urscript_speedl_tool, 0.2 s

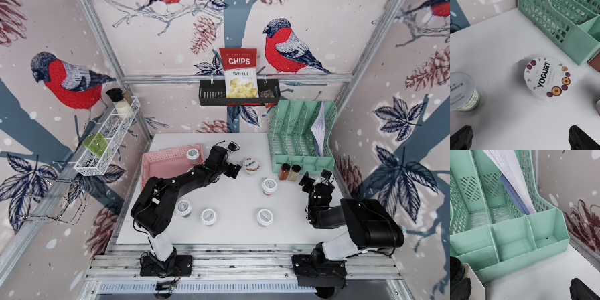R 436 760 472, 38 21 90, 91 9 -41, 85. L 32 734 540, 50 59 63, 78 0 -62, 85. Camera 878, -1 76 65, 100 1 0

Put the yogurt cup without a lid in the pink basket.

speedl(in_tool([0.000, 0.000, 0.000, 0.00, 0.00, 0.00]), a=5) # right
rq_move(0) # right
speedl(in_tool([-0.047, 0.206, 0.104, -0.06, 0.38, 0.05]), a=5) # left
rq_move(0) # left
